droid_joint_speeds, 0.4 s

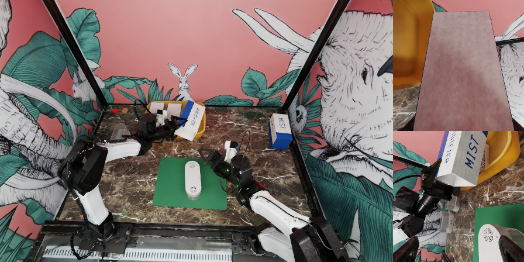R joints 29 65 22 29 -19 65, 286 -81 191, 64 73 -23, 11 -39 -92, 95. L joints -21 105 59 30 29 -69, 447 39 181, 60 -76 -25, 0 -32 95, 79. Camera -106 -73 878, 60 5 -80, 8 -100 0

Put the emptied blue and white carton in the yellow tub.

[0.53, -0.81, -0.21, -0.74, 0.84, -0.17, 0.00, -0.06, 0.05, 0.37, -0.58, -0.32, 0.38, 0.21]
